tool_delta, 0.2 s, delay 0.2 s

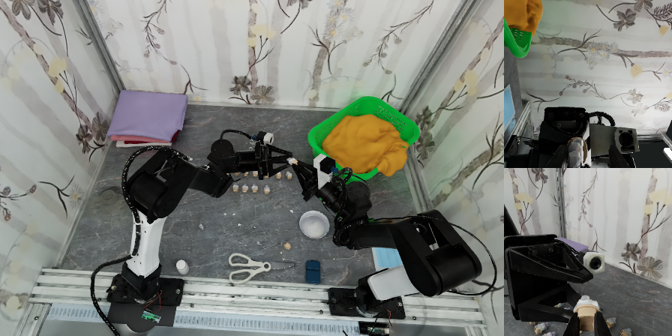R 143 678 468, -68 -8 73, 73 0 68, 13. L 115 670 485, 99 -14 -1, -13 -98 11, 28. Camera 877, 1 83 56, 100 -2 0

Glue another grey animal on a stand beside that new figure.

R500499499499500500494 L499489460504502502501
